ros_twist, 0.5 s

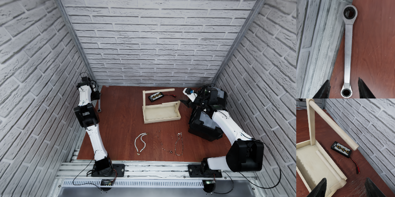R 409 -190 258, 67 62 -41, 74 -56 37, 61. L 516 506 88, 29 10 -95, 28 -96 -2, 43. Camera -119 65 891, 63 -1 -78, 0 -100 1

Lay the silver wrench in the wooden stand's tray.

right_twist: {linear: {x: 0.060, y: 0.012, z: 0.003}, angular: {x: -0.25, y: -0.35, z: 0.57}}
right_gripper: {position: 0.060}
left_twist: {linear: {x: -0.002, y: 0.003, z: 0.001}, angular: {x: 0.00, y: -0.01, z: 0.01}}
left_gripper: {position: 0.042}
